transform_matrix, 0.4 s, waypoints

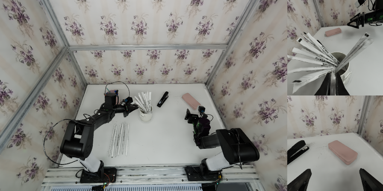R 364 -314 118, 98 -13 -17, -14 -99 -4, 84. L 368 91 174, 29 -91 -29, -95 -25 -17, 8. Camera -126 51 877, 65 -1 -76, -2 -100 0
right matrix: 0.163 -0.142 0.976 0.364 -0.066 -0.989 -0.133 -0.314 0.984 -0.042 -0.171 0.118; gripper: 0.084
left matrix: -0.084 -0.953 0.290 0.368 -0.324 -0.249 -0.912 0.091 0.942 -0.170 -0.289 0.174; gripper: 0.008

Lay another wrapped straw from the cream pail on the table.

right matrix: 0.163 -0.142 0.976 0.364 -0.066 -0.989 -0.133 -0.314 0.984 -0.043 -0.170 0.118
left matrix: -0.087 -0.952 0.295 0.370 -0.328 -0.252 -0.910 0.090 0.941 -0.176 -0.290 0.175; gripper: 0.007
